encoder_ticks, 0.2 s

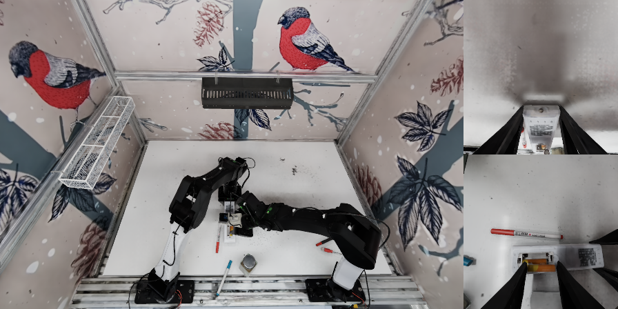R joints 54 103 59 -13 -14 -33, 218 63 46, 11 57 -82, 99 -2 12, 42. L joints -32 130 103 -68 4 -33, 341 76 15, -13 1 -99, 0 -100 -1, 49. Camera -99 85 884, 64 -2 -76, -1 -100 2
2659,3220,2718,1905,1893,1673,42,1689,3527,3217,1275,2093,1678,49

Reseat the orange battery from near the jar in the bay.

2662,3213,2717,1942,1877,1661,35,1684,3531,3207,1317,2095,1678,6
